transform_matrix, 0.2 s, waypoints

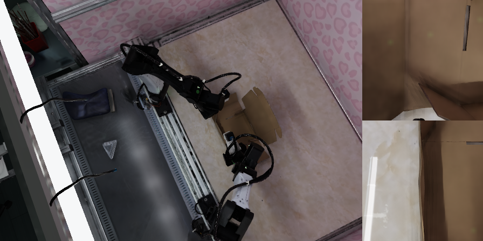R 187 -49 41, -1 66 -75, 100 0 -1, 2. L 186 118 34, 27 -26 -93, 5 -96 28, 0. Camera -79 -133 1386, 9 20 -98, 91 -42 0
right matrix: 0.002 1.000 -0.008 0.187 0.750 0.004 0.662 -0.049 0.662 -0.007 -0.750 0.041; gripper: 0.002
left matrix: 0.961 0.050 0.273 0.186 0.123 -0.958 -0.258 0.118 0.249 0.282 -0.927 0.034; gripper: 0.000

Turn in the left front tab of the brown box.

right matrix: 0.002 1.000 -0.012 0.187 0.754 0.006 0.656 -0.049 0.656 -0.010 -0.754 0.041; gripper: 0.000
left matrix: 0.951 0.009 0.310 0.213 0.109 -0.946 -0.306 0.099 0.290 0.325 -0.900 0.044
